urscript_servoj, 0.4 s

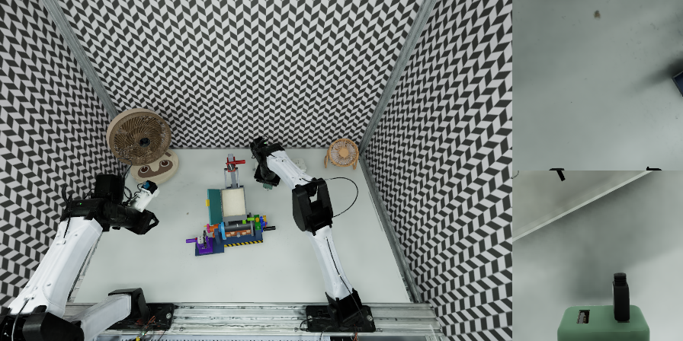R joints 25 141 128 -65 9 43, 491 -102 61, 25 -6 -96, -31 -95 -2, 40. L joints 4 63 57 -61 11 27, 245 292 184, 39 -17 -90, -41 -91 0, 38. Camera -114 -60 871, 64 1 -77, 1 -100 -1
servoj([0.4374, 2.4536, 2.2385, -1.1270, 0.1646, 0.7451]) # right
rq_move(144) # right
servoj([0.0776, 1.0958, 0.9869, -1.0625, 0.1963, 0.4645]) # left
rq_move(150) # left

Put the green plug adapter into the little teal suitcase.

servoj([0.4542, 2.2803, 2.3496, -1.2193, 0.1853, 0.7451]) # right
rq_move(178) # right
rq_move(149) # left
